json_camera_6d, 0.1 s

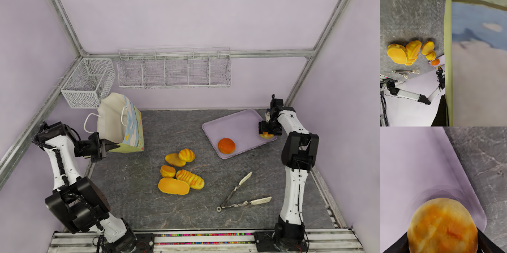R 438 38 1070, 6 43 90, 99 8 -10, 70. L -299 79 752, 65 2 76, -25 -94 24, 2. Camera 881, 0 -64 -77
{"right": {"position": [0.438, 0.038, 1.070], "rotation": [0.116, -0.900, 0.420, 0.991, 0.080, -0.103], "gripper": 0.070}, "left": {"position": [-0.299, 0.079, 0.752], "rotation": [-0.718, 0.343, 0.605, -0.250, -0.939, 0.236], "gripper": 0.002}}

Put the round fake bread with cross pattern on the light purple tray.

{"right": {"position": [0.434, 0.038, 1.078], "rotation": [0.113, -0.913, 0.392, 0.993, 0.087, -0.083], "gripper": 0.050}, "left": {"position": [-0.299, 0.079, 0.752], "rotation": [-0.719, 0.343, 0.605, -0.250, -0.939, 0.236], "gripper": 0.000}}
